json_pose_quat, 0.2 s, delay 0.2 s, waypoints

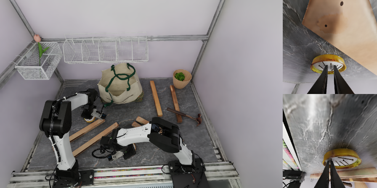R 110 -1 24, 8 -26 -96, 95 31 -1, 5. L 369 283 22, 6 25 -97, -96 28 2, 12. Camera -135 -24 855, 63 -7 -77, -10 -99 2
{"right": {"position": [0.110, -0.001, 0.024], "rotation": [0.109, 0.580, 0.803, -0.082], "gripper": 0.005}, "left": {"position": [0.369, 0.283, 0.022], "rotation": [0.100, -0.593, 0.794, 0.085], "gripper": 0.012}}

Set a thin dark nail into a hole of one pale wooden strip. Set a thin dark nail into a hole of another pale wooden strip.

{"right": {"position": [0.110, 0.000, 0.025], "rotation": [0.109, 0.583, 0.800, -0.085]}, "left": {"position": [0.368, 0.284, 0.016], "rotation": [0.099, -0.595, 0.792, 0.087], "gripper": 0.004}}
